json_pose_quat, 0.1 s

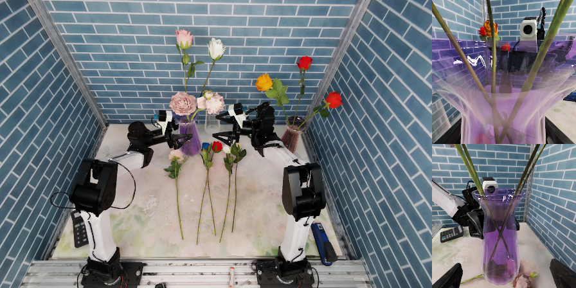R 452 -66 305, 14 99 -1, 99 -13 3, 92. L 460 53 280, 24 -96 12, -97 -24 0, 78. Camera -133 -45 900, 64 -2 -77, -1 -100 2
{"right": {"position": [0.452, -0.066, 0.305], "rotation": [0.454, -0.530, -0.475, -0.535], "gripper": 0.092}, "left": {"position": [0.460, 0.053, 0.280], "rotation": [0.463, 0.521, -0.408, 0.590], "gripper": 0.078}}

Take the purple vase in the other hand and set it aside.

{"right": {"position": [0.454, -0.060, 0.306], "rotation": [0.474, -0.528, -0.474, -0.521]}, "left": {"position": [0.465, 0.035, 0.263], "rotation": [0.480, 0.519, -0.409, 0.577], "gripper": 0.038}}
